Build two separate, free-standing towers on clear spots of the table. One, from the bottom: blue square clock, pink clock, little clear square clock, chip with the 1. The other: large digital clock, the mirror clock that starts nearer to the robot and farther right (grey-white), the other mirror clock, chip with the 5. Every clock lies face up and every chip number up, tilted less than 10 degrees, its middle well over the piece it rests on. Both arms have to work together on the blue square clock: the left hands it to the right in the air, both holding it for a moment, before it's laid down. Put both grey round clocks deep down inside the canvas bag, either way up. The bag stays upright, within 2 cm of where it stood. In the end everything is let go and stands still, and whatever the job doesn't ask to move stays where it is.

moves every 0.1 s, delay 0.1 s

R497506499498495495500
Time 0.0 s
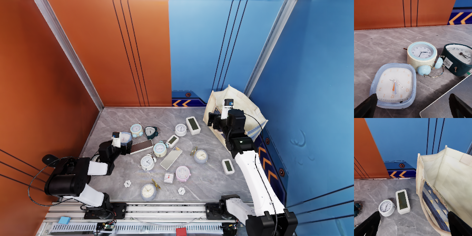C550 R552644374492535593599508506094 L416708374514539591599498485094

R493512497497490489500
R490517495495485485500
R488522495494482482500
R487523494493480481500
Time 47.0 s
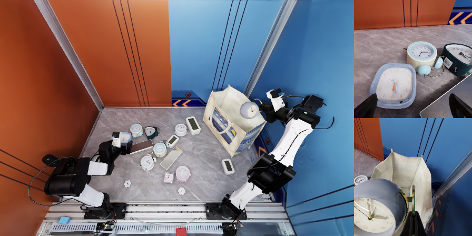C550 R603636380462542583586482548003 L416708374514539591599498485094

R502514517486510480497
R503508515487511478497
R503502514488511476497
R503500512489511476497
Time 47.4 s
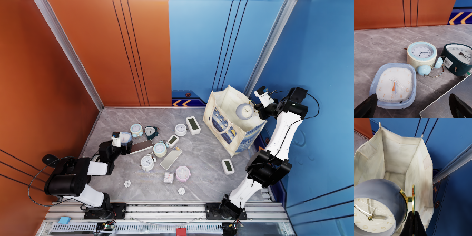C550 R602643386476559577585475546003 L416708374514539591599498485094

R504498510489510475497
R504497508489510475497
R504499507489510475497
R502502505489510475497
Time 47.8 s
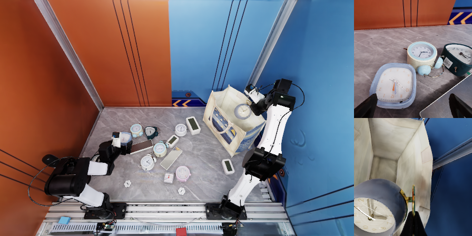C550 R600646391499574567580460545003 L416708374514539591599498485094

R502506503489510475497
R504506503490510474497
R506512501489511475497
R508520499488512476497
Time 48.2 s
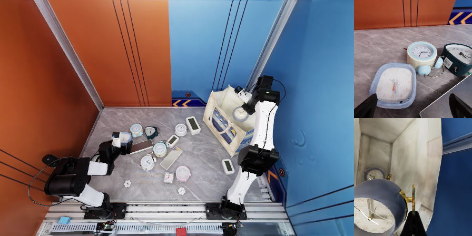C550 R598651392521580556571449548003 L416708374514539591599498485094

R511531497488513482497
R513535496490513487497
R514525498495512491497
R513523499498511495497
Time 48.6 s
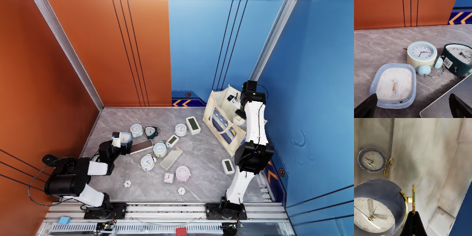C550 R599664389537585538567447553003 L416708374514539591599498485094

R511524501499510497497
R508522501500508499497
R509525500499508501497
R510528499499508503497
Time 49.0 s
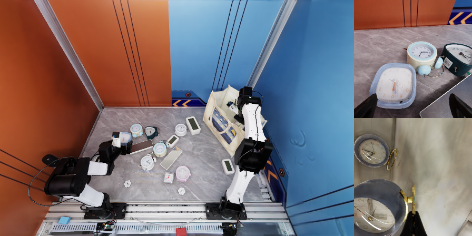C550 R601674386540587528570451552003 L416708374514539591599498485094

R509521501500507502497
R509523500499506504497
R509523500500506506497
R508528498498506507497
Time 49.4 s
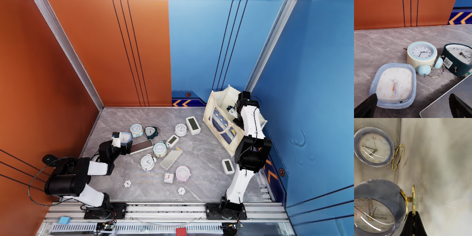C550 R602683385539590522573456552003 L416708374514539591599498485094

R507532498497507507497
R505534499496507506497
R504535499495506504497
R502522500497505503497
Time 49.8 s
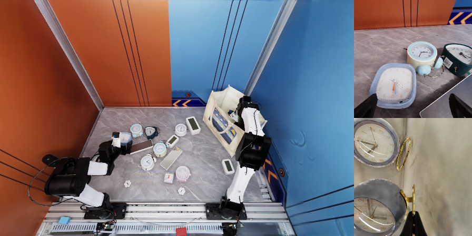C550 R604694383534593514578464550003 L416708374514539591599498485094

R503519499497505500497
R503516499497506499497
R503518499497506498497
R503514499497505498497
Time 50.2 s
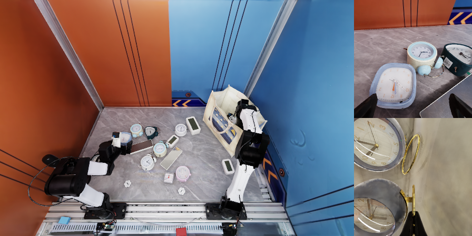C550 R604702382533594508581468550003 L416708374514539591599498485094

R504512498497504497497
R505508498498504497497
R504508498498504497497
R504509498497504497497
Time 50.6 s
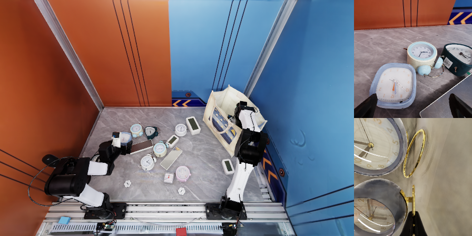C550 R605706382534594504582468548003 L416708374514539591599498485094

R503509498497503497497
R503509498497503497497
R502507499497503497497
R502505499498503497497
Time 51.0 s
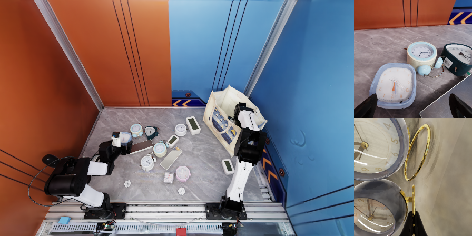C550 R605709381535594501582469548003 L416708374514539591599498485094

R502502500498502497497
R502499500499502497497
R502499500499502497497
R502500500499501497497
R501499500499501498517
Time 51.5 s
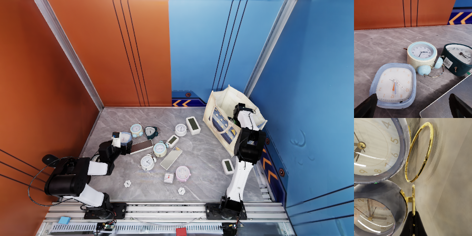C550 R606710381535594500583469547003 L416708374514539591599498485094

R501500500499501498517
R501500500500501499513
hold
R500497501
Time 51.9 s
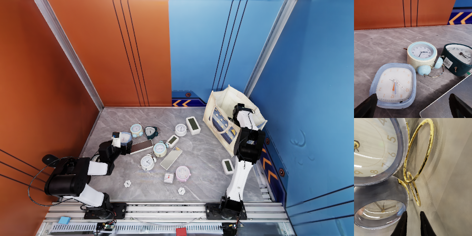C550 R606711381537593498582468547019 L416708374514539591599498485094

R499497501
R499497501
R499498501
R499497501
R500497501
R500498501
R500498501
R499498501
R499498501
R500498501
R500498501
R500498501
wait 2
R498483502504498502500
R496468503508497504500
R495463503510496504500
R494455502511496505500
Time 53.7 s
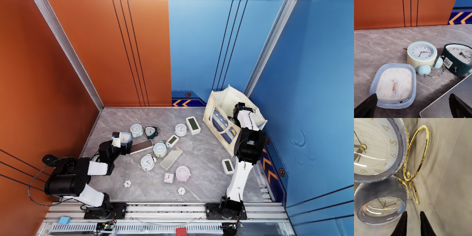C550 R605707382535593503582467546019 L416708374514539591599498485094

R492455501510495506500
R492457500509495507500
R494470497506496506500
R492470495506497507500
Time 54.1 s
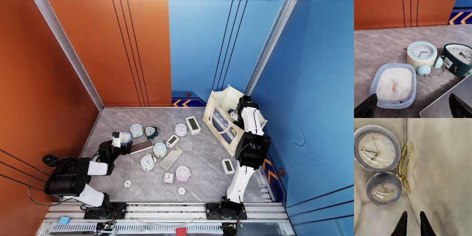C550 R603693384531594515582465545019 L416708374514539591599498485094

R489468494506497508500
R487461494507497509500
R490468495506498507500
R490467493506498508500
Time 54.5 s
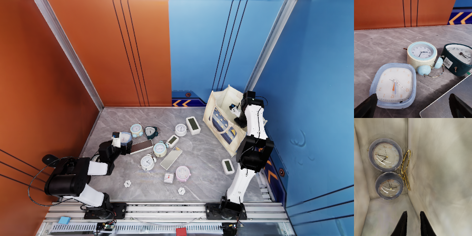C550 R599681384524594524583467545019 L416708374514539591599498485094

R488468492505498509500
R487463492506498510500
R489471492505499508500
R490470492506499509500
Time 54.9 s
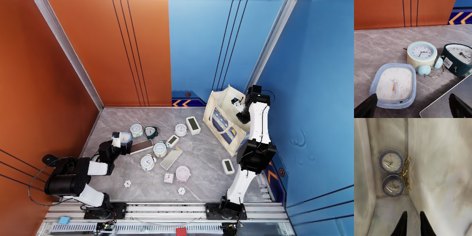C550 R596669384517593533584469544019 L416708374514539591599498485094

R491468492508498511500
R491461494510498512500
R493459492514497514500
R492460489516495516500
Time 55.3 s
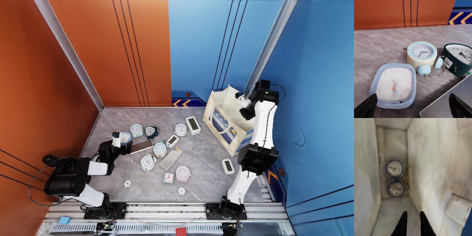C550 R595657383510590543586471541019 L416708374514539591599498485094

R494468485517494517500
R495470485519492517500
R496475484521490517500
R498477487523489517500
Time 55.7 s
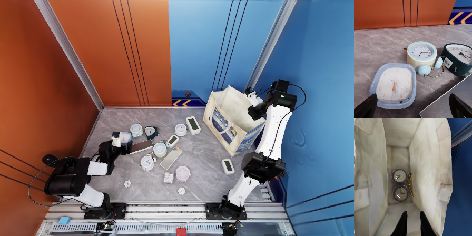C550 R595646376496582557590478538019 L416708374514539591599498485094

R501482486522488515500
R502484484521488513500
R503494479516489508500
R505502473511490505500
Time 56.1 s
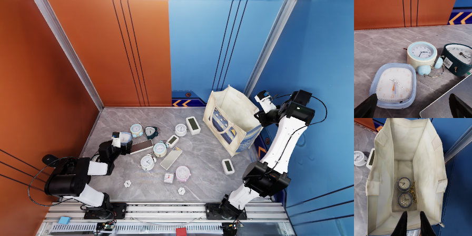C550 R598641368482569570591484539019 L416708374514539591599498485094

R506507469507491502500
R503507479504493501500
R502512477502493501500
R503517473501493502500
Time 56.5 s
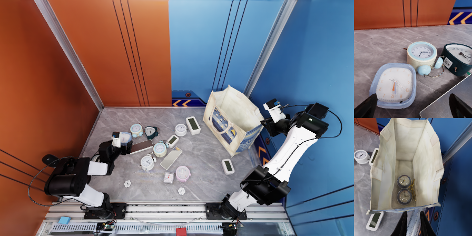C550 R602641359479564574590483540019 L416708374514539591599498485094

R506521465501494503500
R504517472501495503500
R494518473501493503500
R487520471502492504500
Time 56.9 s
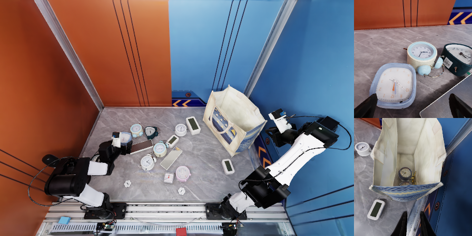C550 R606646348478565573589482542019 L416708374514539591599498485094

R484524465502493505500
R474523471502493506500
R462521482503492506500
R454519489503492506500
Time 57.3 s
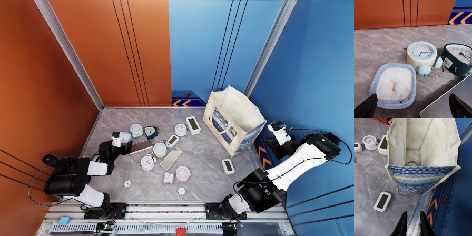C550 R603653339475565572588484545019 L416708374514539591599498485094

R465512495503494505500
R467511499504495506500
R466514501504495507500
R458519500503494509500
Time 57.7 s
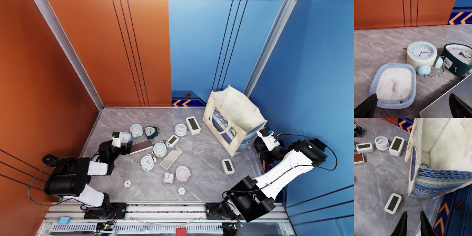C550 R590657335469563571585485550019 L416708374514539591599498485094

R468512501503496508500
R468510502503497508500
R466513502503497510500
R458518501502496511500
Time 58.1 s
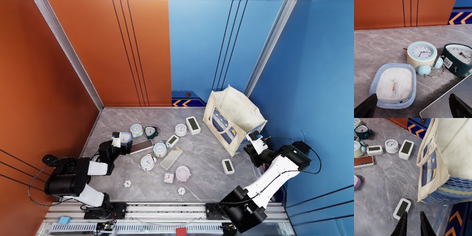C550 R579662334464561570583486555019 L416708374514539591599498485094

R469512501502498510500
R470511502502499510500
R468514503502499510500
R459518502502497511500
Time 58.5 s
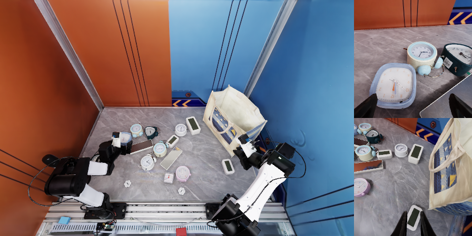C550 R567666333458558570581489558019 L416708374514539591599498485094

R470512503502499510500
R474511505502500509540 L499500502496500501500
R471513505501500509540 L499499503492500502500
R464519504500499510540 L499497505489500502500
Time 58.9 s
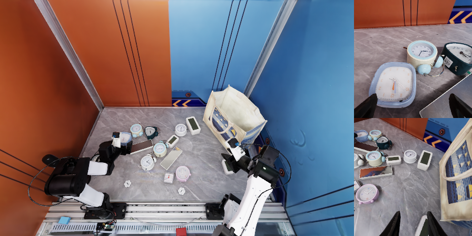C550 R555669332452553570578490561048 L416709374514541590599497485094

R465519505500501509536 L498496506486500503500
R468518507501503508526 L497501504481500504500
R479514510501505507509 L497507500481500504500
R480512512501507507500 L496510498478501505500
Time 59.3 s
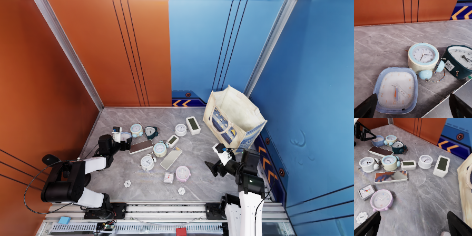C550 R540675329442548565573495568093 L415705378514550586599498485094

R477512514502508507500 L497510496475501505500
R469514512503506506500 L496507499472501506500
R470513513504508506500 L496508499470501506500
R472510516505511506500 L496516494467501506460
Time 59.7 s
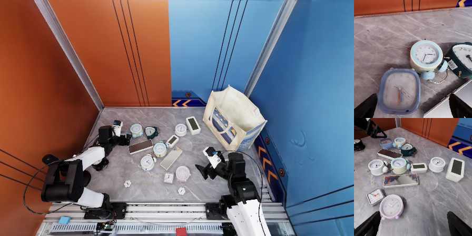C550 R528681328437546563570499571093 L414702382512564576599499485094

R471508517505512507500 L496521488466500506460
R483503518505512506500 L497521484472500505460
R481502519505512506500 L497517484475500505460
R477504517505512506500 L497514485476501505463
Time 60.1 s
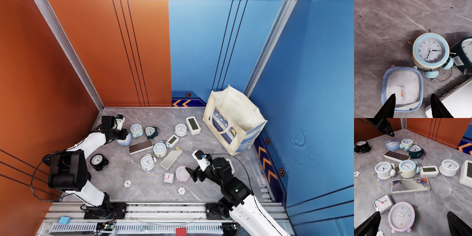C550 R517685327436543563570500571093 L414704384510581558599499485037

R468507511505508505500 L497509490477501505482
R466508511504508506500 L497507492478501504500
R467504513506510507500 L497508490477501504500
R464502512506509509500 L497508488476501505500
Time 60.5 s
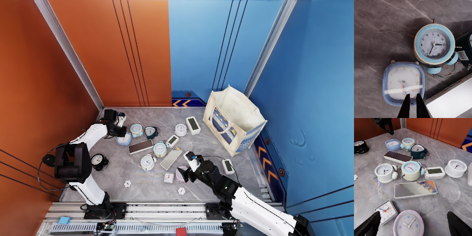C550 R506690328436544564571500571093 L413705385507590544599500485009

R462501510507508509500 L497508488475501505500
R465498511507508510500 L497508486476501505500
R468495509506507510500 L496507485477501504500
R476488510506507511500 L496508482480501504500
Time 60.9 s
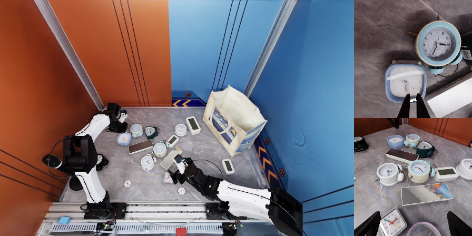C550 R495697327438545564571498570093 L413705388505595530599500484009

R478484510506506512500 L497507482482501503500
R480484509506505511500 L498506483483501503500
R481488507505504509500 L498505486484501503500
R484489505504504508500 L498505487486501503500
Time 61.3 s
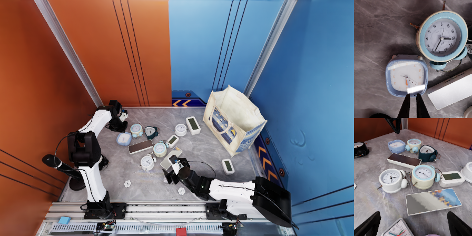C550 R488698328438541567573500568093 L412705387502598517599500484009

R487490505504504507500 L498506485487501503500
R488491505503503507500 L498505485487501502500
R489493505503503506500 L499504487488501502500
R489494504503503505500 L499505489489501502500
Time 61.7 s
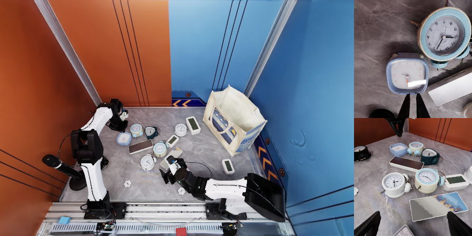C550 R484698328437538568574500568093 L412705387501599511599500484009

R490493504503503505500 L499505488489501502500
R493493504502503505500 L499506487490501502500
R496493505502503505500 L499505488491501502500
R497493504502503504500 L499505487492501502500
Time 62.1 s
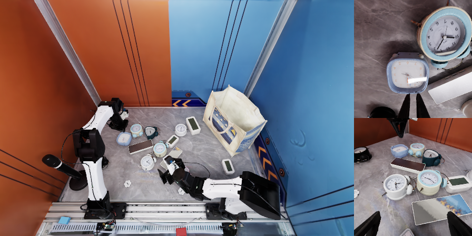C550 R482698329437537568574501568093 L412705387501600508599500484009

R497494504502503504500 L499505489493501502500
R498495503502502503500 L499505491495501501500
R498496503502502503500 L499503494496500501500
R498496502501502503500 L499501497
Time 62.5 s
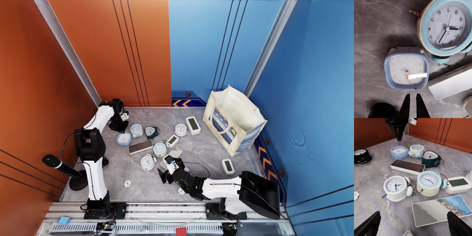C550 R481697329437536569574501567093 L411706385500600502599501483009

R499497502
R500498501
hold
hold
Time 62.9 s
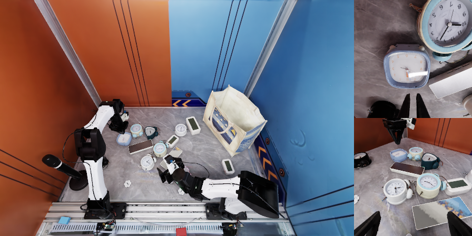C550 R481696329438534570575502566093 L411706384499600501599501483009

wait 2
L500510501
L500519501501501500500
L500521500
L500522500
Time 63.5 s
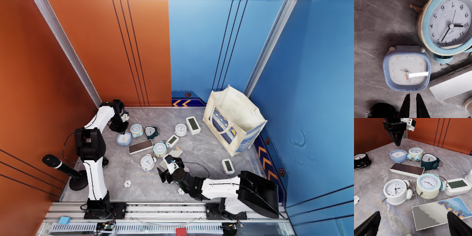C550 R481696330438534571575503566093 L411709384499600500599501483009

L500518503
L500518503
L500518501
L500516501
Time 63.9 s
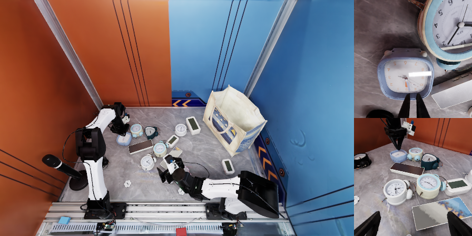C550 R481696330438534571575503566093 L411713384499600501599501483009

L500516500
L500514500
L500514499
L500515499
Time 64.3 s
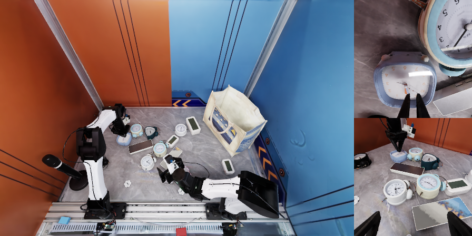C550 R481696330438534571575503566093 L411716385499600502599501483009

L500513498
L500511497
L500508498
L500507498
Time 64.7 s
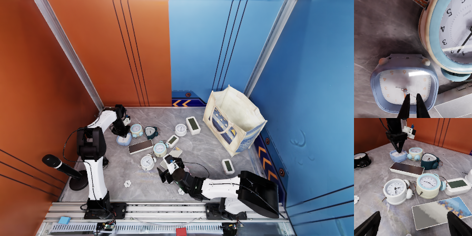C550 R481696329438534570575502566093 L411718385499600502599501483009

L500507497
L500507497
L500505497
L500503499
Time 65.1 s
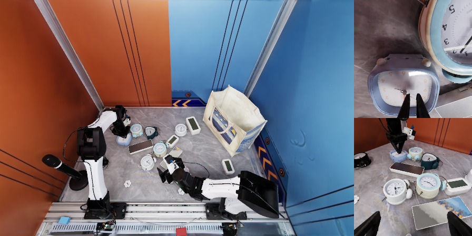C550 R481696329438534570575502566093 L411719385499600502598501483009

L500502499
L500502498
L500502498
L500502498
L500502498
L500502498
L500502498
L500502498
L500502498
L493502499
L487502500
L482502501
L477502503
L471502505
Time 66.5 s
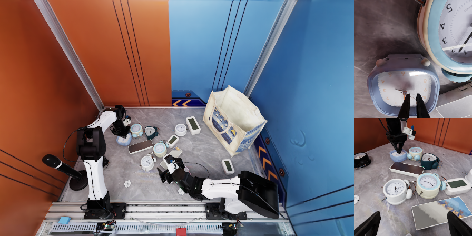C550 R481696329438534570575502566093 L411719385500600502598501480009

L469502506
L470502507
L472502506
L472502506
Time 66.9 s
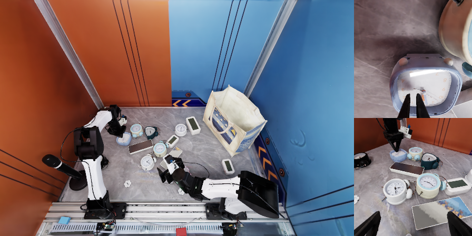C550 R481696329438534570575502566093 L404719386500600502598500481009

L472502505
L478502504
L485502502
L491489501
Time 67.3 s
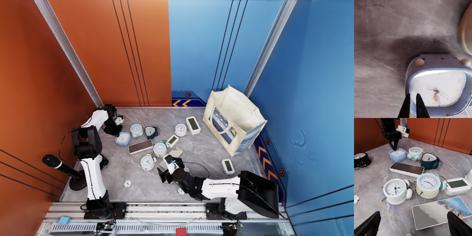C550 R481696329438534570575502566093 L398719387500600503598500481009

L493476500
L499466502
L506458504
L511466505501498500540
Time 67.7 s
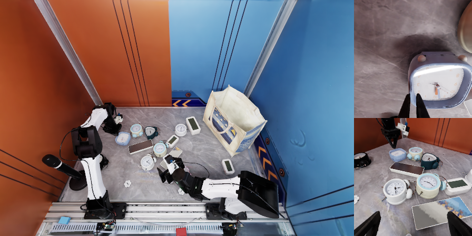C550 R481696329438534570575502566093 L397715388499600502598501480009

L512479502499498500540
L513490499498498499540
L511493501498497499540
L509491503500497499538
